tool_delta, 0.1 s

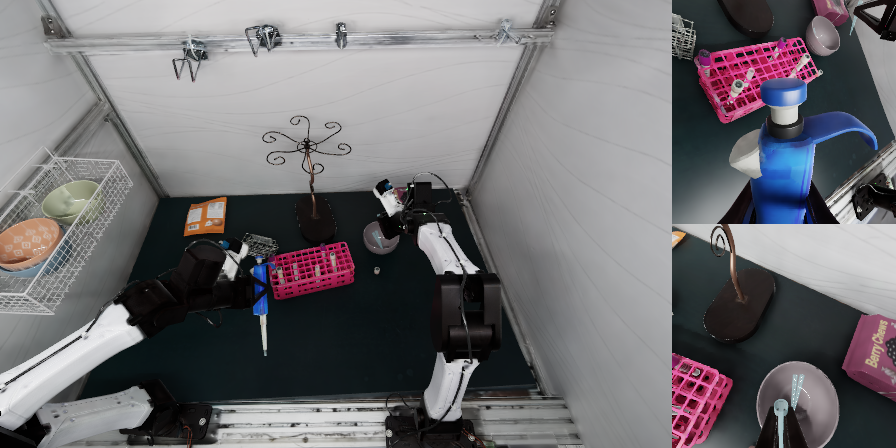R 123 707 610, -43 64 64, 83 0 56, 7. L -187 667 364, 55 69 47, 84 -48 -27, 32. Camera 876, -1 77 64, 100 1 0

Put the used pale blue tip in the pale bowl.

R476535543483478517493 L474472507529490466468
